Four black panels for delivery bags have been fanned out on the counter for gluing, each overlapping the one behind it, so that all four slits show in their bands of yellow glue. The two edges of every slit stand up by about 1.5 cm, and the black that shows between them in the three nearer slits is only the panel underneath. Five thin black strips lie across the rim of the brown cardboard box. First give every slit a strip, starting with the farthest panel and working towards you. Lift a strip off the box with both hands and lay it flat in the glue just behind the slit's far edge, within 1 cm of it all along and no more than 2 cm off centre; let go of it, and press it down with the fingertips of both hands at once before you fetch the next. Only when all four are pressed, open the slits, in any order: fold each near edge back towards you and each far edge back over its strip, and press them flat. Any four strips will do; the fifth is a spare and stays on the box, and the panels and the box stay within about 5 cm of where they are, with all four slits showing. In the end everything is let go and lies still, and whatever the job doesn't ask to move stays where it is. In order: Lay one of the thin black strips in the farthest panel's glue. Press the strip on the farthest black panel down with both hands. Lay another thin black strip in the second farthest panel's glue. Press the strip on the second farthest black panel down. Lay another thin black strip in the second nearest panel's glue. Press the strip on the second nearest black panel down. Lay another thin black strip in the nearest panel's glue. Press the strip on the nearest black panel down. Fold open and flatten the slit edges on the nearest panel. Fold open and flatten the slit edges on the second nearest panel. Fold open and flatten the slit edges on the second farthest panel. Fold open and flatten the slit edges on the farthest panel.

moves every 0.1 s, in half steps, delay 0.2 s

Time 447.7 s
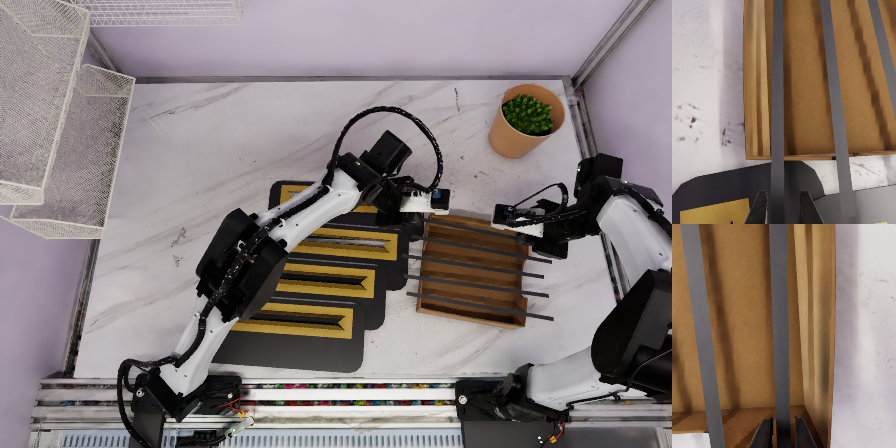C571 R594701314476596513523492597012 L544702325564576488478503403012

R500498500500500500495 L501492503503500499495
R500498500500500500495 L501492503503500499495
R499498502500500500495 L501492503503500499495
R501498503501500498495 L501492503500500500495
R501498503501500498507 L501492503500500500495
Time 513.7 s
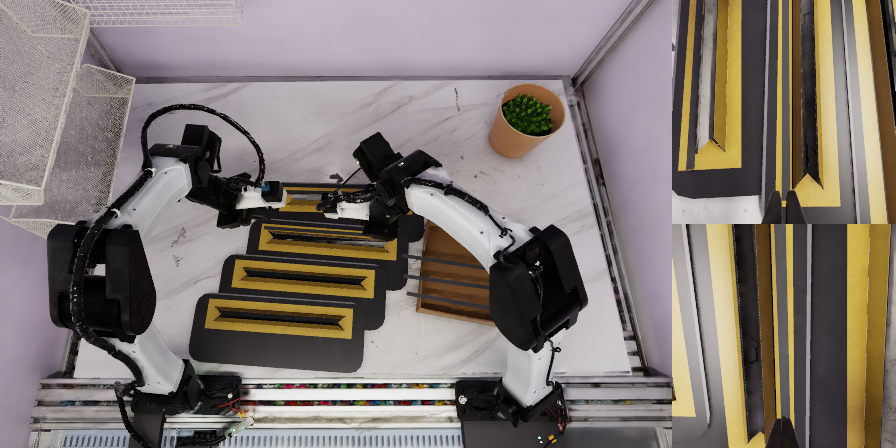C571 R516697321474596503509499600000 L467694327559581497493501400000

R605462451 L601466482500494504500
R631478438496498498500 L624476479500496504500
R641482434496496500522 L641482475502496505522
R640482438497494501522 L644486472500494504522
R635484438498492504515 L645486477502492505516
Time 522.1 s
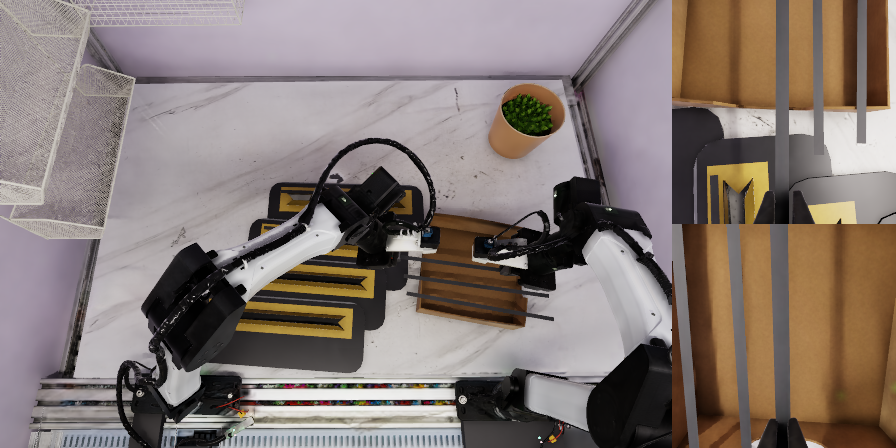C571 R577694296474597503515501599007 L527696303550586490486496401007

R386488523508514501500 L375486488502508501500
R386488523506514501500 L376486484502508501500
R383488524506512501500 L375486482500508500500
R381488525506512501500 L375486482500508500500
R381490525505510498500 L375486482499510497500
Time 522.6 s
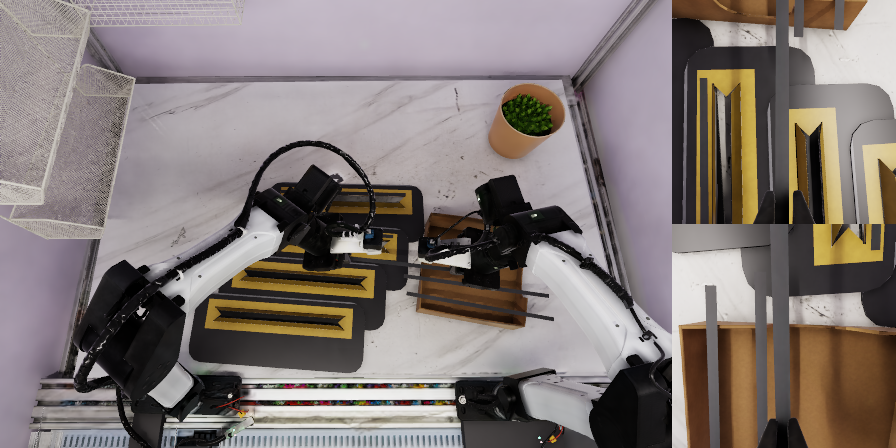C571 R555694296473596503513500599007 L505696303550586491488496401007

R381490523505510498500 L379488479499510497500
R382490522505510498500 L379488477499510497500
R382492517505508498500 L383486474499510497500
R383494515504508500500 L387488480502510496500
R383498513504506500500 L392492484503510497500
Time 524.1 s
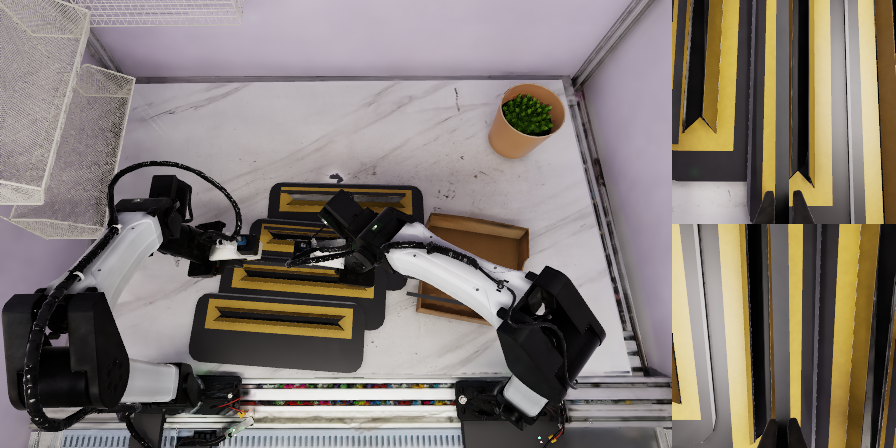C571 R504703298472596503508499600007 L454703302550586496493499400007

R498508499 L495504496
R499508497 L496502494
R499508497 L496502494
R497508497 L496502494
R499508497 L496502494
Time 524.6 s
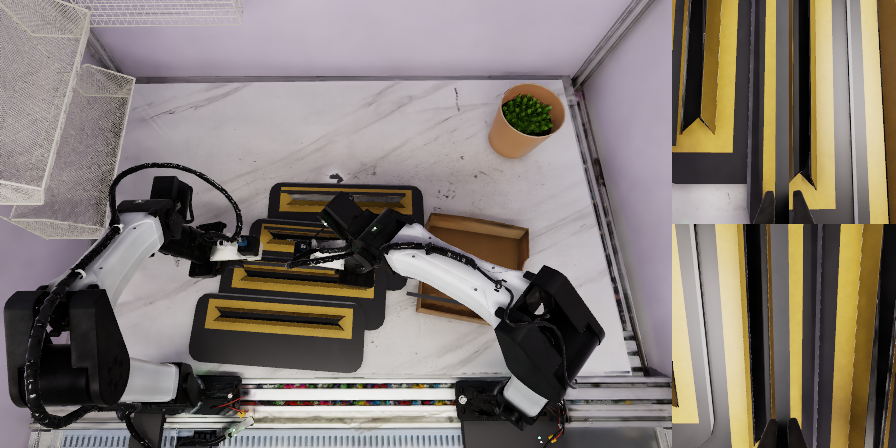C571 R504703298473596504508498600007 L454704303551586496493499400007

R501506498 L499500493
R503504499 L501498494
R503504499 L502498494
R503504499 L502498494
R503504499 L502498494
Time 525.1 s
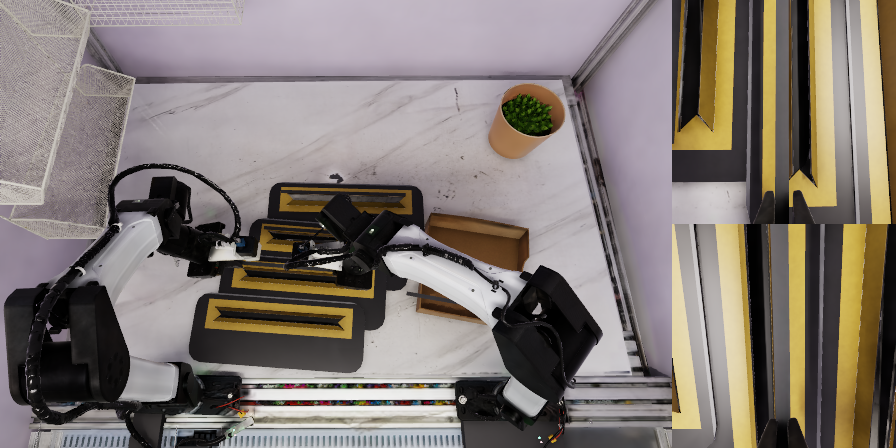C571 R503703298473596504509499600007 L453704303551586495492500400007

L502498494
L502498494
L502498494
L502498494
L502498494
L502498496
L502498496
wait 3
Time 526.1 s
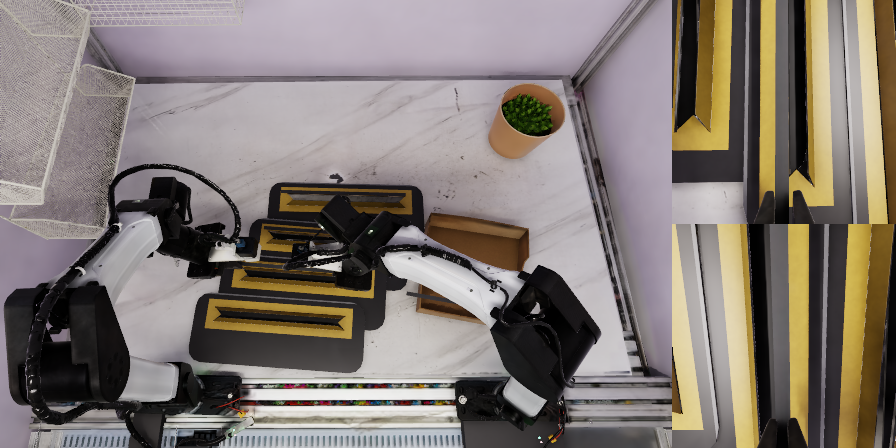C571 R503704297473596503509499600007 L453704302551586494492498400007

R503500503 L505498504499498497500
R502498505 L505498509
R503500512 L510500517501498498500
R506502522 L514502523503498499500
R504508526503500503500 L515510526
R503512528505500504500 L515516532507498499500
R501518524505500504500 L512524527507498499500
R501526518 L508532521507498499500
R501524513 L507530514
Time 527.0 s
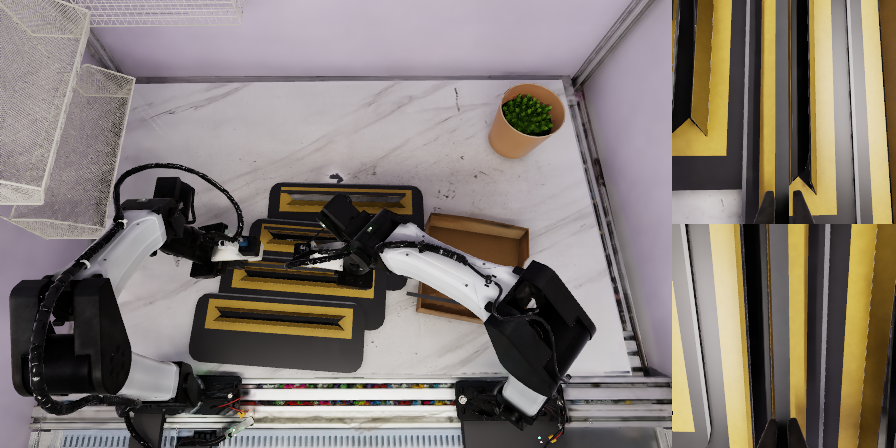C571 R504707298474597502509500600007 L454707303551586493492497400007

R502520510501500503500 L507528509503498499500
R502510512 L506518511
R502506512 L506512511
R501502509 L504508510
R501500509 L505508509
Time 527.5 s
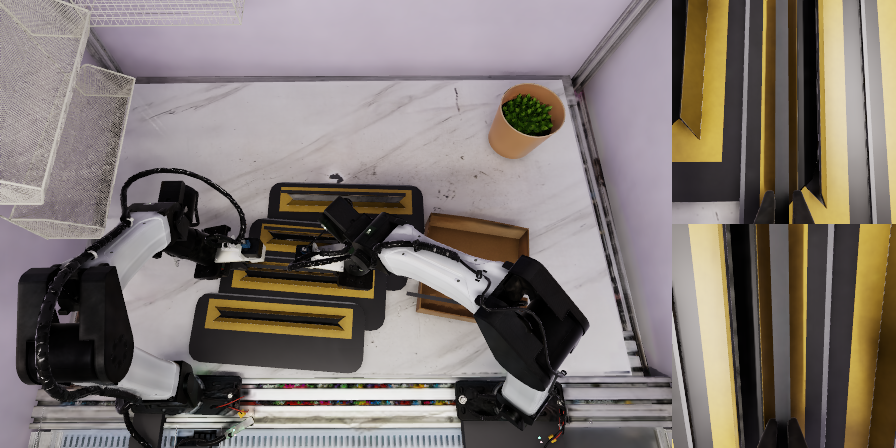C571 R504711299474597502508500600007 L454711303551586494493497400007

R501500509 L505508509
R501500509 L505506509
R501498509 L505506509
R499496506 L503504508
R496496505 L502502505
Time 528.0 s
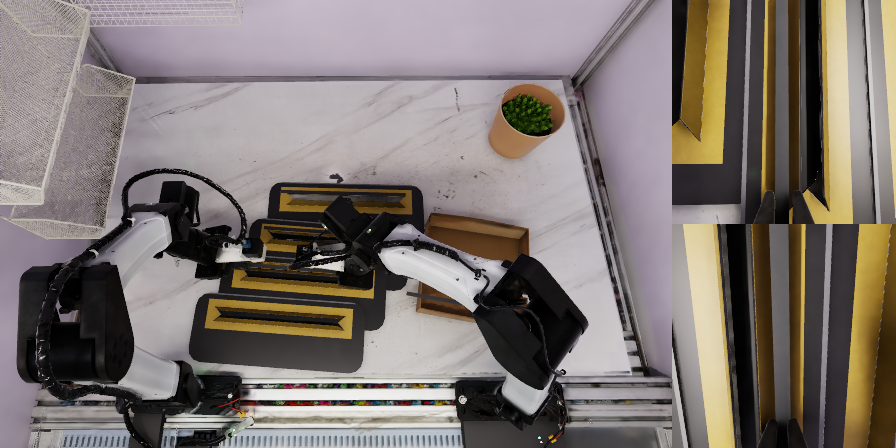C571 R505711299475597502508500600007 L455711303552586494493498400007

R495496502 L498502504
R495496502 L498502504
R496496500
R496496500
R496496500
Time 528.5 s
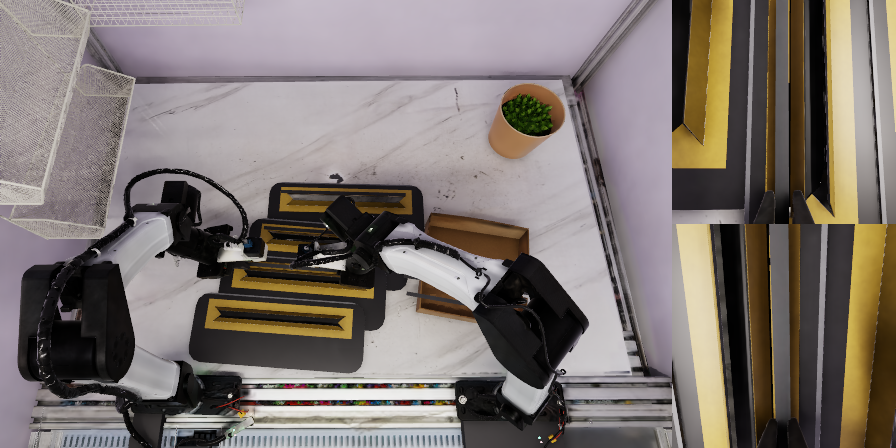C571 R505711300475597502508500600007 L455711304552585495493498400007

R497496501
R497496501
R497496501
R497496501
R497496501
R498496499
R497496501
R498496499
R497496501
R497496501
R497496501
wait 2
R498498499502500501514 L498500499499500502514
R498498499502500501505
hold
R498498499502500501495 L500498500500502500494
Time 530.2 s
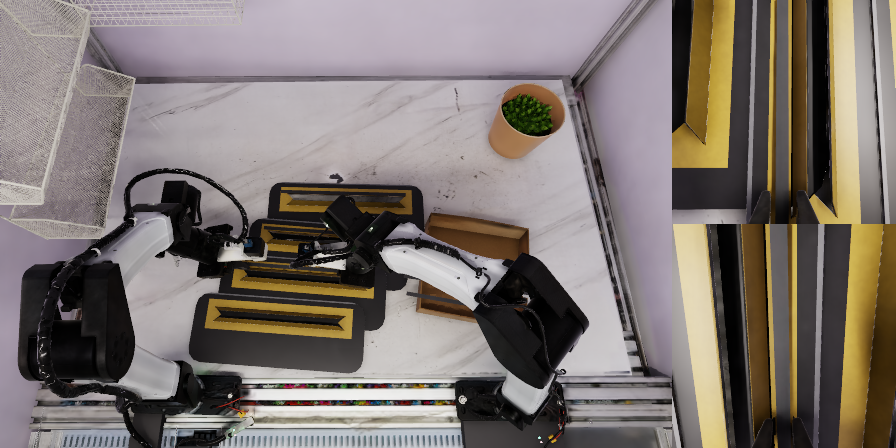C571 R506711300475597503509500600016 L455712304551586495493499400019

L500498500500502500495
L500498500500502500494
hold
hold
hold
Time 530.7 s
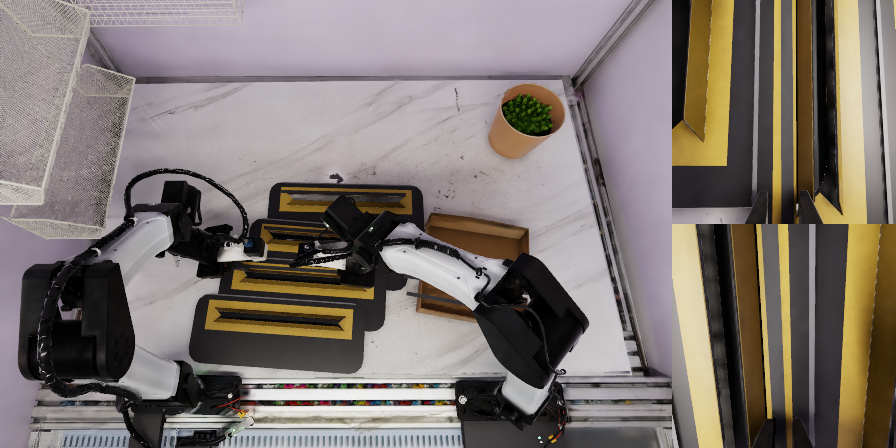C571 R506711300475597503509500600011 L455712304551586495493498400012

L501498503
L501498503
R497496501 L503496503
R497496501 L503496503
L501498503
hold
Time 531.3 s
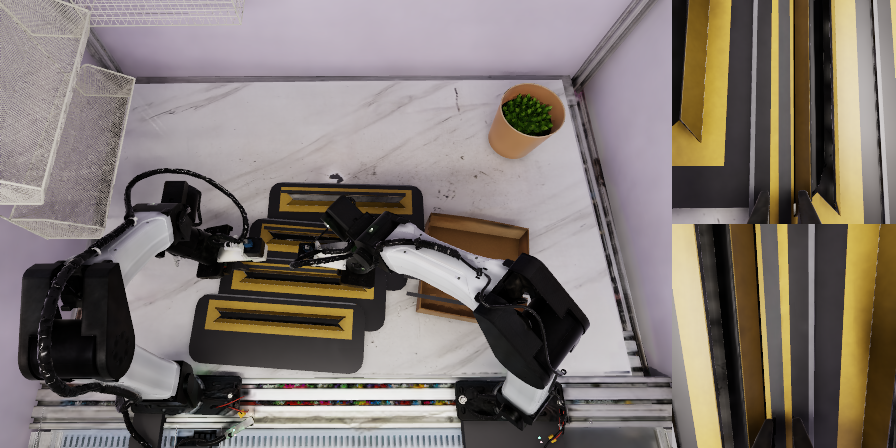C571 R506712300475597503509499600011 L455712304551586494493498400012

hold
hold
R500498500500500500489 L502498501501500498488
R500498500500500500490 L502498501501500498488
hold
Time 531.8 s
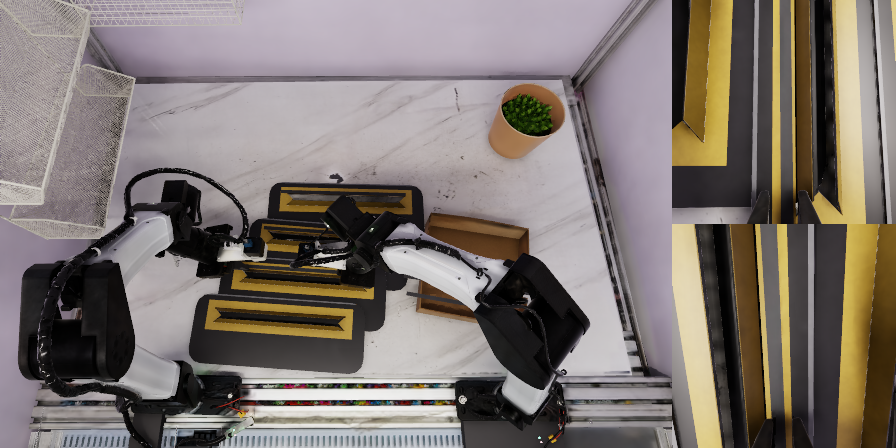C571 R506711300475597503509499600001 L455712304551586495493498400002

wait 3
R500502500 L503500499
R499502497 L501500498
R500504496 L502500496
R501504494 L501500494
R501506494 L501502494
R501506494 L501502494
R501506494 L501502494
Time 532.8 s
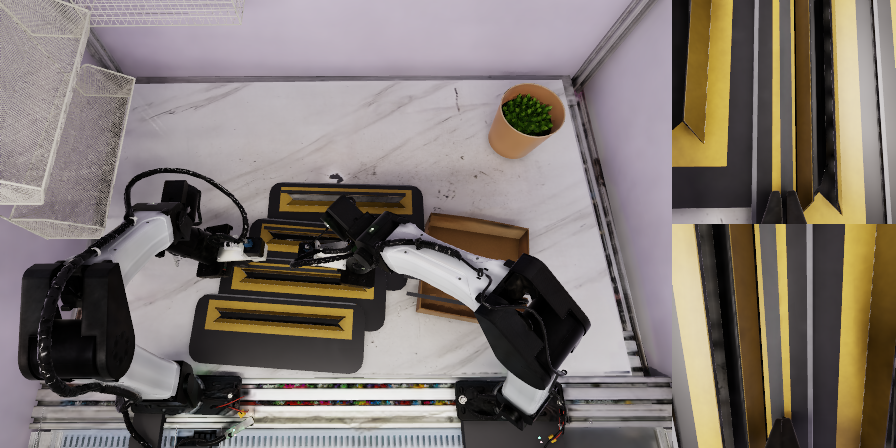C571 R506711300475597503510499599000 L455711304551586495492498400000

R501506494 L501502494
R498506495 L500504496
R497506497
R498506499 L500504500
R500508500 L502504501
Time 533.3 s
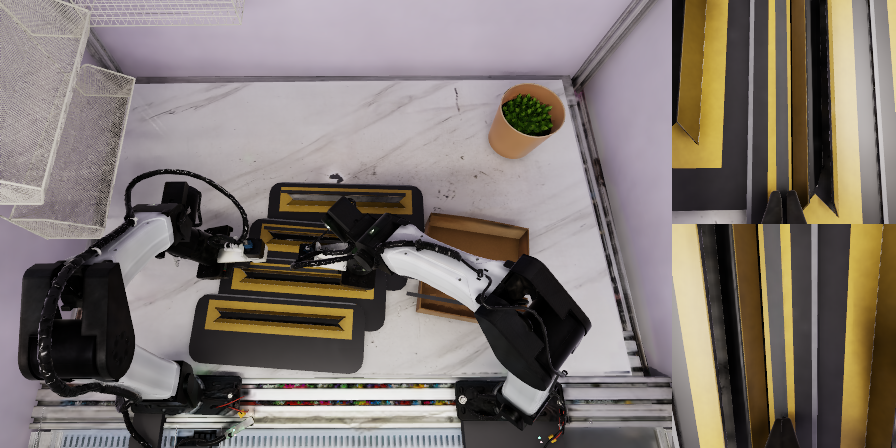C571 R506712299475597503510499600000 L455712303551586494492498400000

R503512497 L500506500
R504516495 L500506500
R510526491495500496500 L500510496497498501500
R514536487492500492500 L499516491496498500500
R518542484489500489500 L499518487493498501500
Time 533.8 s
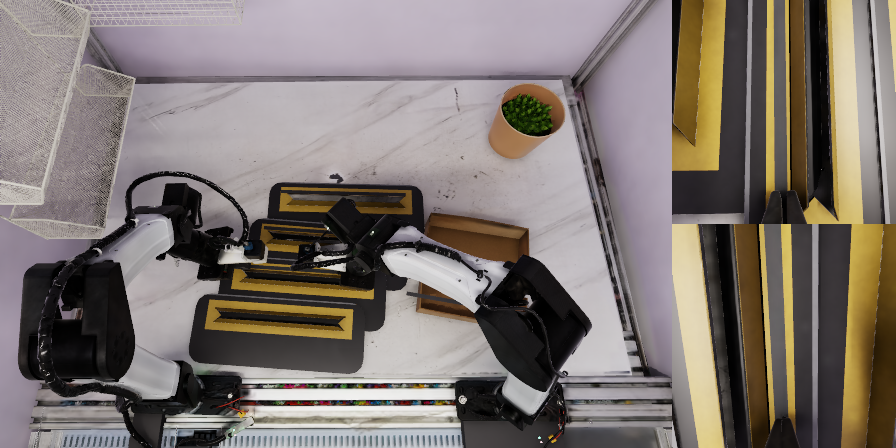C571 R505712299474596504510498600000 L455713303552585494492498400000

R521548481488500488500 L498522484491498501500
R521548481488500488500 L496522483490500502500
R521548481488500488500 L496522483490500502500
R521548481488500488500 L496522483491500505500
R521548481488500488500 L496522483491500505500
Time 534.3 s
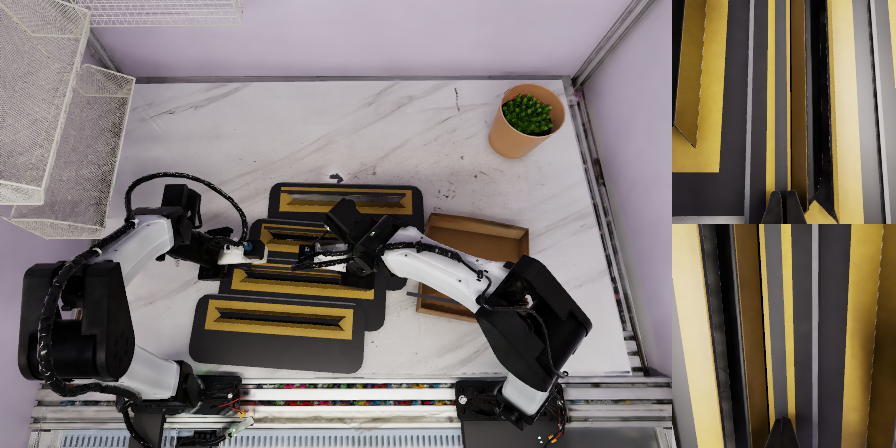C571 R505712299474596504510498600000 L455713303553585495493499400000

R521548481488500488500 L495522485491500505500
R521548481489500489500 L495522485491500505500
R521548481488500488500 L495522485491500505500
R521548481488500488500 L494522484491500505500
R521548481488500488500 L494522484491500505500
R521548481488500488500 L494522484491500505500
R517536486491500490500 L495514491493500506500
R512526488492500492500 L494506498496500505500
R507508494495500496500 L494494504499500506500
R500492500498500499500 L493482510504500506500
R505476493495500496500 L493466501498500506500
R512462488492500492500 L494450493493500506500
R511430489494500493500 L494420493493500506500
R507404494 L493400491493500506500
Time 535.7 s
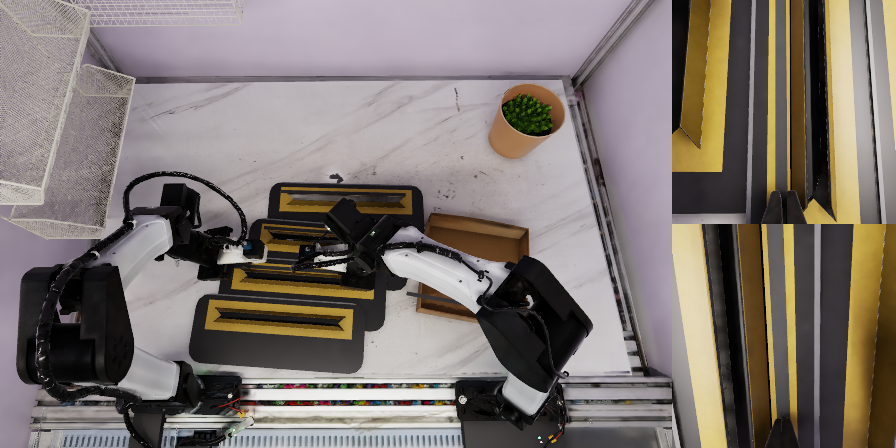C571 R506711299475597503510500600000 L455709303554584495493499400000

R506394496500498500500 L498392504499496506500
R510398498501496503500 L505396515504492506500
R545430486 L535426515501490507500
R574458479496494498500 L563452516499486508500
R617482470493494495500 L602476504496488509500
